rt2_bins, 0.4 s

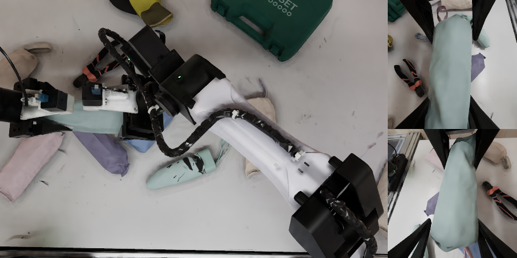R 314 138 120, -13 66 -74, 99 9 -9, 77. L 316 252 116, 4 -63 -78, -100 -1 -4, 49. Camera 160 -4 737, 21 0 -98, 1 -100 0

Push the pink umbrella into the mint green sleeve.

0 129 98 130 126 128 130 54 129 136 128 130 126 127 233
